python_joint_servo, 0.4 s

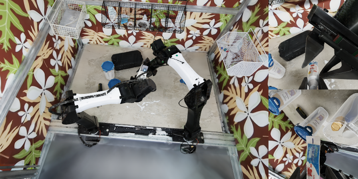R joints 33 114 116 -71 -42 68, 308 32 238, -15 70 -70, -50 -66 -56, 37. L joints -66 82 70 -33 -56 -27, 270 34 268, 92 -4 -40, -13 -97 -20, 16. Camera -178 43 944, 47 2 -88, 7 -100 2
right.servo_j([0.571, 1.982, 2.020, -1.239, -0.730, 1.179])
right.gripper.move(0.037)
left.servo_j([-1.158, 1.430, 1.223, -0.572, -0.970, -0.466])
left.gripper.move(0.016)

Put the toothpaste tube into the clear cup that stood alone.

right.servo_j([0.548, 1.980, 2.046, -1.313, -0.736, 1.133])
right.gripper.move(0.039)
left.servo_j([-1.158, 1.430, 1.221, -0.567, -0.970, -0.462])
left.gripper.move(0.013)
